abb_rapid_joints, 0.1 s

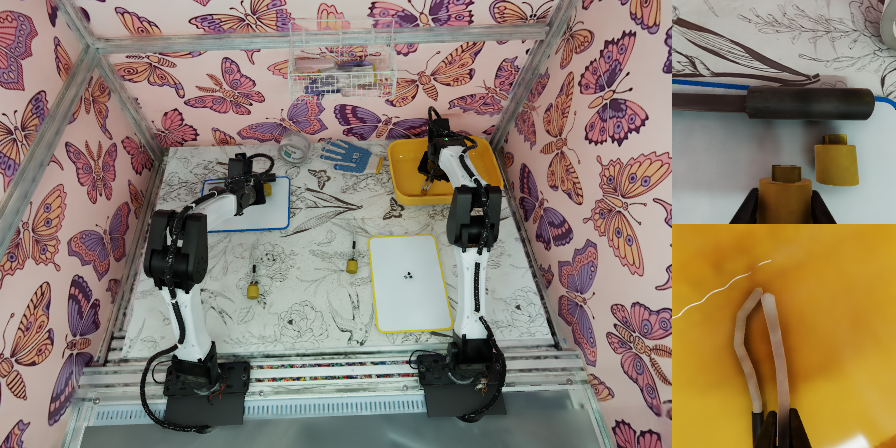R joints -1 145 126 -47 11 26, 582 -343 34, 38 -20 -90, -48 -88 -1, 7. L joints -11 119 78 -10 -8 -12, 520 231 53, 64 2 -77, 7 -100 4, 31. Camera -150 -9 974, 51 -1 -86, -4 -100 -1
T_ROB_R: MoveAbsJ [-0.8,144.5,125.6,-47.3,11.3,25.6], vmax, fine, tool0;
T_ROB_R: g_MoveTo 7.4;
T_ROB_L: MoveAbsJ [-11.3,119.1,78.2,-9.7,-7.8,-12.1], vmax, fine, tool0;
T_ROB_L: g_MoveTo 30.8;

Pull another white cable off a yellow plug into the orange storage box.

T_ROB_R: MoveAbsJ [-1.4,144.8,125.0,-46.2,12.1,24.9], vmax, fine, tool0;
T_ROB_R: g_MoveTo 0.0;
T_ROB_L: MoveAbsJ [-10.3,122.8,80.1,-7.0,-9.1,-10.4], vmax, fine, tool0;
T_ROB_L: g_MoveTo 0.0;
